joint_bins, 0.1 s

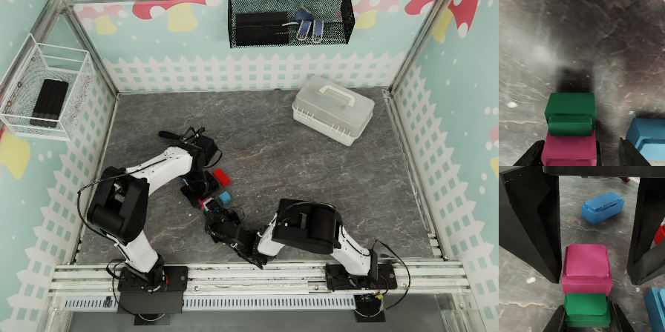R joints 76 126 49 53 34 14, 203 145 19, 72 61 -34, 65 -76 1, 30. L joints -27 99 63 -58 8 -66, 235 161 42, -12 -9 -99, 64 -77 -1, 54. Camera -165 4 948, 50 1 -86, -1 -100 -2

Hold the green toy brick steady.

128 128 128 128 128 128 0 125 134 140 122 128 129 149
